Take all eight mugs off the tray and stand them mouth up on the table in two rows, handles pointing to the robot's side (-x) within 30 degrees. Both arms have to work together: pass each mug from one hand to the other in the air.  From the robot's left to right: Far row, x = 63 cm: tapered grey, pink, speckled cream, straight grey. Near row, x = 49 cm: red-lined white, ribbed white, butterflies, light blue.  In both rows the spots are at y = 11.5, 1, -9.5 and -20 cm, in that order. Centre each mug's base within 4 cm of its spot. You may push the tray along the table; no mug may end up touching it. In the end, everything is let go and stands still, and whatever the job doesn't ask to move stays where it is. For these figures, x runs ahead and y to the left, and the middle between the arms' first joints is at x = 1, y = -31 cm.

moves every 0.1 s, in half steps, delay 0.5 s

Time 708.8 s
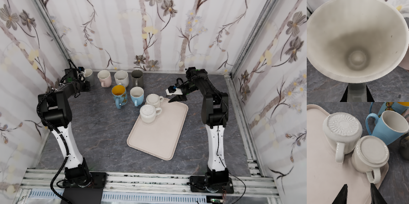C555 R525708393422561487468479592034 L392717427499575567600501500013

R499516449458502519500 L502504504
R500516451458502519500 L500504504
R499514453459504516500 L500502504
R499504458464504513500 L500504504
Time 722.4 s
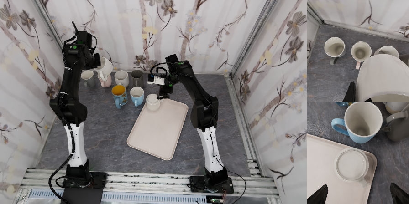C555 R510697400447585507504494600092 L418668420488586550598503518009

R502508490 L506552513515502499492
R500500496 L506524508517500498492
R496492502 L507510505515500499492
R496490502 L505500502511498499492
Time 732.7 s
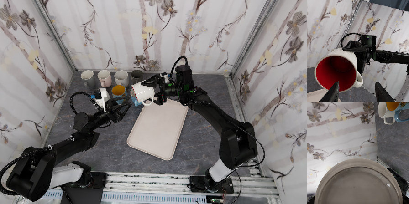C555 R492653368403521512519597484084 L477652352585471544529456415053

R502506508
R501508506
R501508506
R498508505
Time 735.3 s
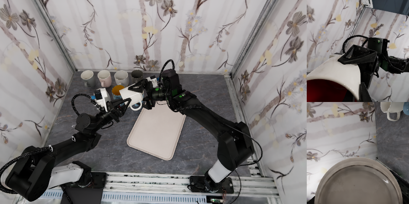C555 R479654362404525513523596486084 L478650354580468550534455417009

R503526501495502494514 L495456480521500492492
R505556502485504487510 L487418466537502484492
R505556502485504487510 L477426462535508485492
R506558499484504486500 L461434462531512487492
R505558497484502486500 L436466476521512494492
R508562498486502485500 L417492490514508502492
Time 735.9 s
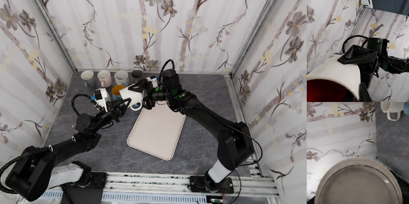C555 R479654362404525513523596487084 L478650354580468551534455417009

R530570512497508477500 L404496541504492509492
R551580526508512471500 L404494586495482516492
R581586533524518463500 L419478619494470523492
R609588539536522455500 L429464639496462527492
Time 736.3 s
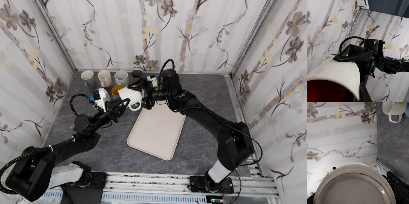C555 R478653363404524515522597489093 L474649353581465547531457415009

R633580534547524447500 L439460633498462532492
R644568528555522441500 L440466631496460536492
R649564519556520438500 L436474622492460542492
R649564512554518435500 L432476615491462545492
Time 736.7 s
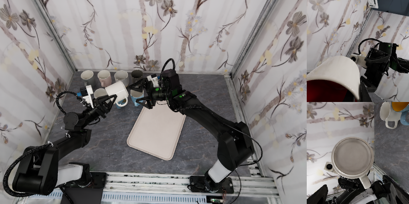C555 R481657365406527519527596495093 L459653363577473557541454422009

R647568502550516430500 L427484604489466550492
R646568496546514426500 L423494597488468553492
R644568488539512422500 L418510586485472559492
R646572483536512419500 L415520576482476563492
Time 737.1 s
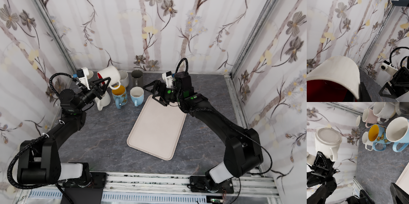C555 R502663374419537544549585519093 L449647386568489573563458435009

R643576473529510419500 L411534563477484565492
R641578465521510418500 L408544553473488567492
R624572462514510426500 L405558539470496569492
R607568460508510436500 L405568525467502568492
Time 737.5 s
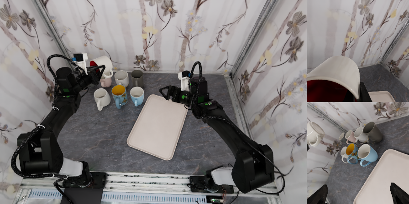C555 R521666376434542563571561534093 L441647400556509582580467449009

R576560464501508457500 L406580505462512566492
R554552469494506474500 L406584491458518564492
R530546476489504487500 L409590474454524561492
R516546479487502493500 L411594462452530556492
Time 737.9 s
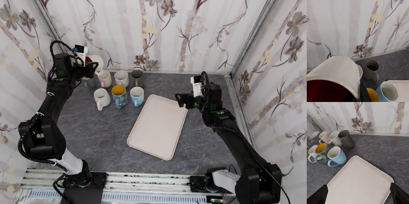C555 R545670375459545579591518537093 L426656413538542582592489463009

R510548479485500496500 L419602445448536548492
R508548480483502497500 L422606434445540543492
R508546480484502499500 L428606424445544534492
R506546481484502499500 L435602423445544528492
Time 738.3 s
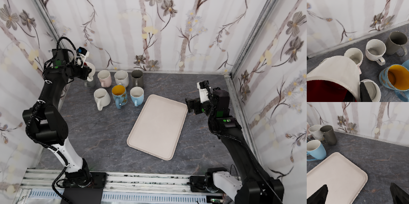C555 R554671373469545584594500534093 L413670415525568569592507460009

R506542481485502501500 L450592445457536517492
R504528487488502499500 L466582468467526510492
R503514492494500501500 L496570497485514501492
R501504497 L518560522498504496492
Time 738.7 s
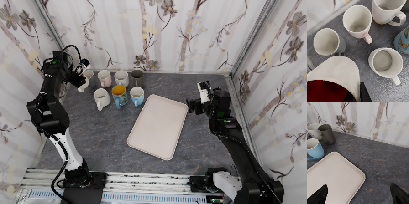C555 R555672372470545584594497534093 L400691407513591539579514441009

L524546526504500496492
L529540521504500494492
L522538509499498494492
L513538498494494492492
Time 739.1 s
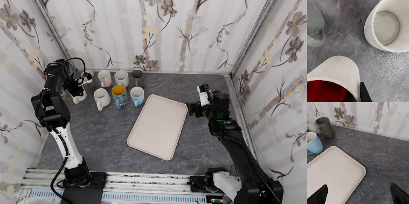C555 R555677370471551581594499534093 L394708400509598516569505428009

L507530487492492488492
L506522481491492487492
L506514481491492487492
L509514482491494487492
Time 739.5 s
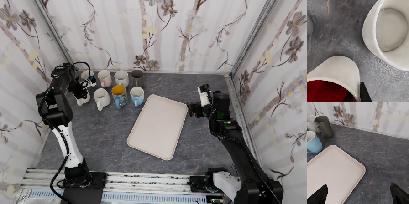C555 R556677370472551581594499533093 L397715403509598516566506425009

L509514482491494487492
L508514485492494488492
L509514487494494487492
L509514487494494487492
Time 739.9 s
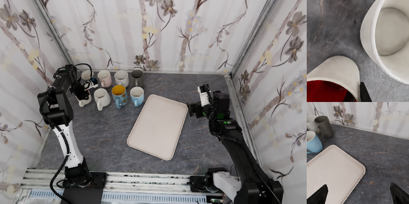C555 R556677370472551581594499533093 L398717403509598515567505426009

L509514487492494488492
L509514487493496490492
L509514487492498493492
L509514487493500495492
L507512487492500497492
L507512487492500497492
L497492504503500501492
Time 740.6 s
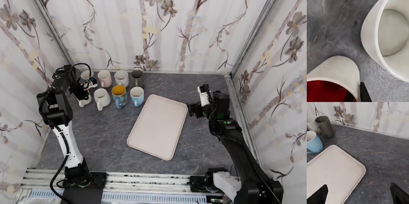C555 R556677370471551581594499534093 L398717403512598516568504427009

L489470519512502505492
L491470518512502505528
L495472516511502504528
L496472513509502504521
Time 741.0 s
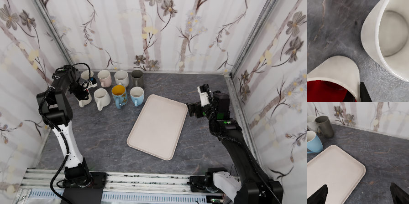C555 R556677370471551581594499534093 L398717403513598516569503428009

L493474513507502505500
L491460500504502504500
L490446489500502504500
L487418482500502504500
L480392479500502504500
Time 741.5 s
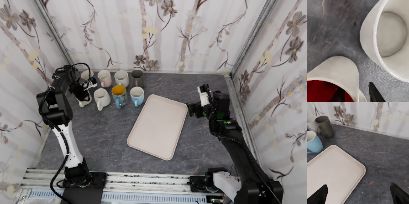C555 R556677370471551581594499534093 L398717403514598516569502428035

L480372479501502502500
L482360478501502502500
L487368487505502502500
L493388490506504504500
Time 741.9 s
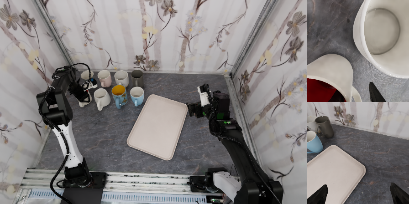C555 R556677370471551581594499534093 L399715399516598510569496428036

L490422498507504505500
L487442509512504510500
L485458510512504510500
L486466507512504510500
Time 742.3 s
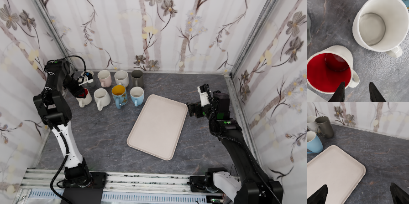C555 R556677370471551581594499534093 L397698398517598511570496429036

L485470510512504510500
L485472510512504510500
L485472510512504510500
L484470513512504510500
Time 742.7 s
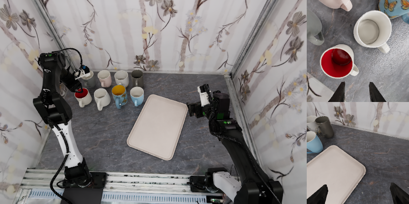C555 R556677370471551581594499534093 L398690398517598512570496429036

L485474510512502510500
L487482506508502507500
L491494500
L494492501
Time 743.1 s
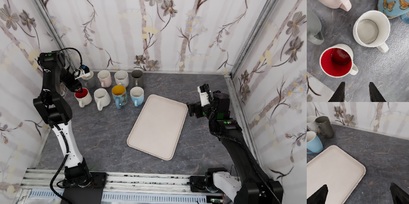C555 R556677370471551581594499534093 L398690398517598511570496429036

L495492503
L498490501
L500488500
L500490500
